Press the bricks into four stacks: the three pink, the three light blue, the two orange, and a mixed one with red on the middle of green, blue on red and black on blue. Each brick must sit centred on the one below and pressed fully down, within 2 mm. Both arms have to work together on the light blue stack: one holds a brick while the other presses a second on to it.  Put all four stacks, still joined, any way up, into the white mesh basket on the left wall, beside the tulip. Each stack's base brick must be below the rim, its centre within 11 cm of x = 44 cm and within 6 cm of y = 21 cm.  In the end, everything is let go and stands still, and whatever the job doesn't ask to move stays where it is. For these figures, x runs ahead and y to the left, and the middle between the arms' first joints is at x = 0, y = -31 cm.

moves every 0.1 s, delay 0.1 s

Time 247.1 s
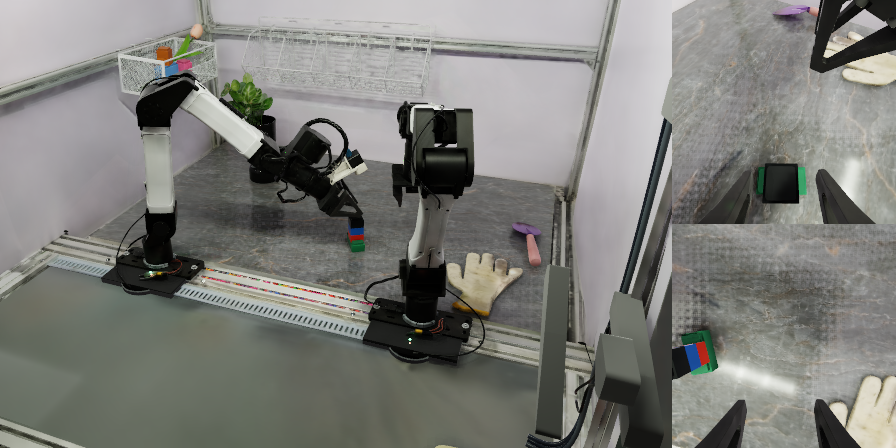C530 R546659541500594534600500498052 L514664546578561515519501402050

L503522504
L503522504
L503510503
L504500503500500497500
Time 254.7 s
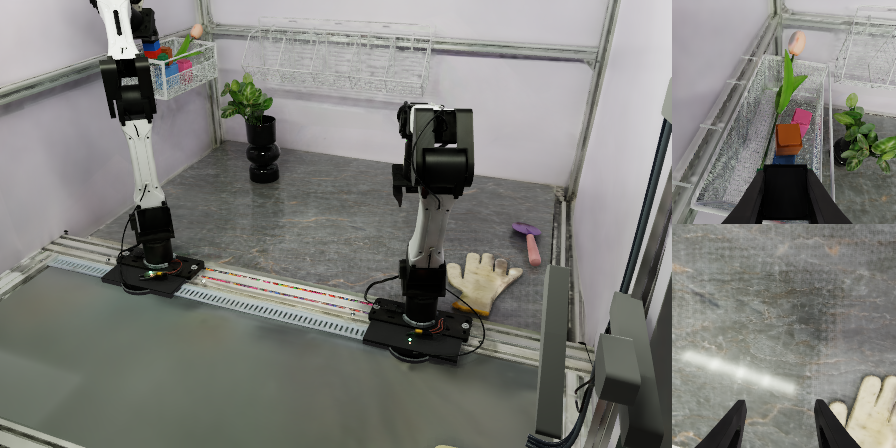C530 R546659541501594534600500498052 L383581623513554583599500484031

L503523502489501503490
L502520501491500502490
L501517500492499502490
L501513500494499502490
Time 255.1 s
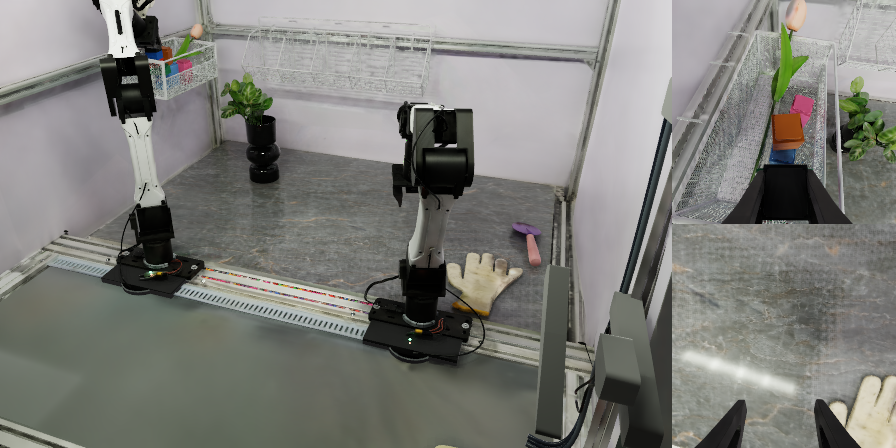C530 R546659541501594534600500498052 L383587624514561578598500483031

L501513500494499502490
L501513501494500502490
L501514501494500502490
L501513502494500501490
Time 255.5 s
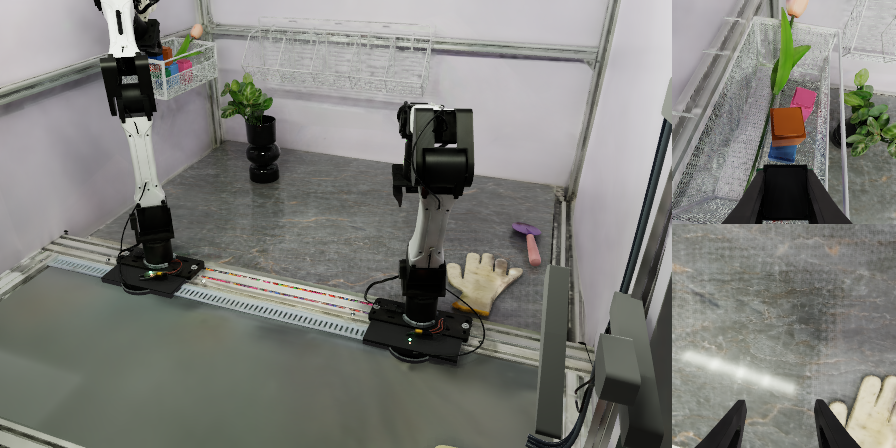C530 R546659541501594534600500498052 L384589624513565575598500483031

L501510501496499501490
L501507500497499501490
L501505499
L501505499
